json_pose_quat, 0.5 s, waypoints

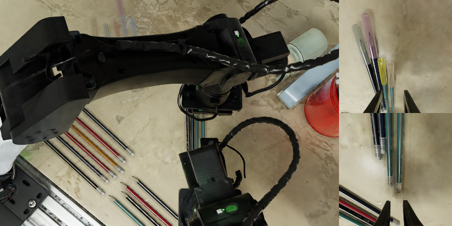R 190 -37 31, 6 8 -99, 60 -80 -3, 20. L 338 66 41, -8 -4 -100, 58 -82 -1, 29. Camera 150 14 756, 19 14 -97, 61 -79 0
{"right": {"position": [0.190, -0.037, 0.031], "rotation": [0.031, -0.948, -0.315, -0.041], "gripper": 0.020}, "left": {"position": [0.338, 0.066, 0.041], "rotation": [0.008, 0.952, 0.303, -0.043], "gripper": 0.029}}

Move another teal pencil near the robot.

{"right": {"position": [0.198, -0.038, 0.017], "rotation": [0.028, -0.950, -0.309, -0.036]}, "left": {"position": [0.340, 0.066, 0.039], "rotation": [0.011, 0.951, 0.304, -0.045], "gripper": 0.030}}
